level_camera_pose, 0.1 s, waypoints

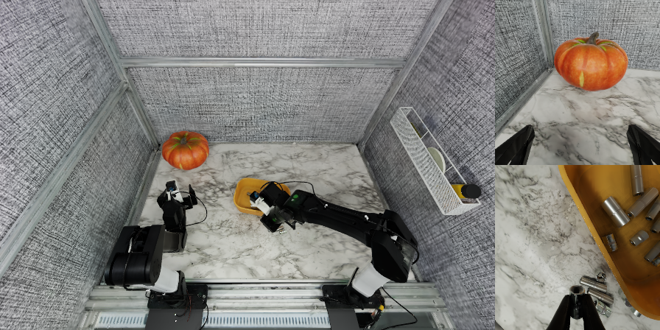R 80 776 352, -27 94 22, 65 1 76, 13. L -284 748 475, -23 18 96, 97 0 24, 92. Camera 872, 0 78 63, 100 0 0
R520694338473594522565501576013 L429687369477518596597500524092

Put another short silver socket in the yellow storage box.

R512691354462591517546503589000
